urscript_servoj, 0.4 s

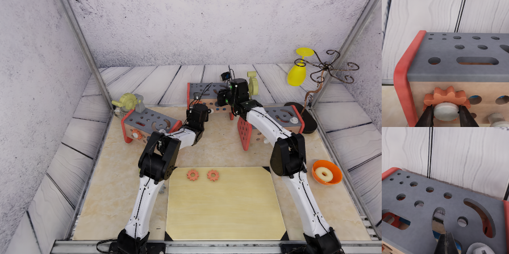R joints 23 151 142 -14 -1 0, 670 -28 175, 85 35 -39, 38 -92 0, 0. L joints -25 137 96 25 -25 -9, 623 87 125, 97 0 -24, 0 -100 2, 26. Camera -125 94 848, 65 2 -76, 1 -100 -2
servoj([0.4080, 2.6363, 2.4711, -0.2413, -0.0195, 0.0003]) # right
rq_move(255) # right
servoj([-0.4327, 2.3978, 1.6710, 0.4295, -0.4344, -0.1524]) # left
rq_move(184) # left

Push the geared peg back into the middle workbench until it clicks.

servoj([0.4104, 2.6565, 2.5121, -0.2407, -0.0089, 0.0033]) # right
servoj([-0.4331, 2.3978, 1.6727, 0.4261, -0.4358, -0.1523]) # left
rq_move(230) # left
